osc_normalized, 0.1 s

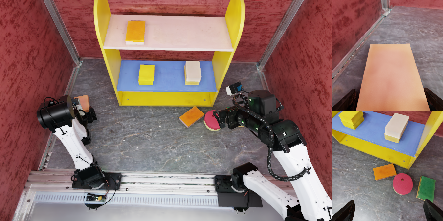R 210 -208 292, 70 33 -64, 43 -90 0, 90. L 357 454 17, 87 29 -41, 31 -95 -1, 86. Camera -191 22 923, 53 -1 -85, 2 -100 2

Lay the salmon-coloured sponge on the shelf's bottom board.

[0.000, 0.000, 0.000, 0.000, 0.000, 0.000, -1.00, 0.000, 0.000, 0.000, -0.004, -0.001, 0.002, -0.69]
